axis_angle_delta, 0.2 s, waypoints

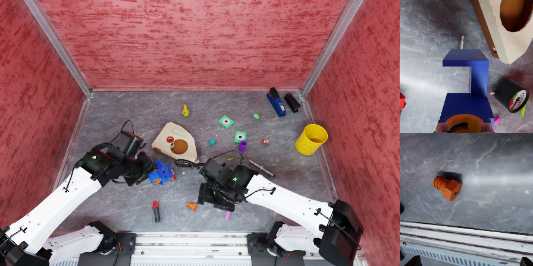R 120 -68 123, -5 31 -95, -16 -94 -30, 71. L 215 138 180, 27 -36 -89, 52 -73 45, 36. Camera -83 -38 924, 52 1 -85, 1 -100 -1

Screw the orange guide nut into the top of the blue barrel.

right position: 0.4 0.5 -1.4; rotation: 0.08 -0.57 0.82 15.1; gripper: 6.6
left gripper: 0.0
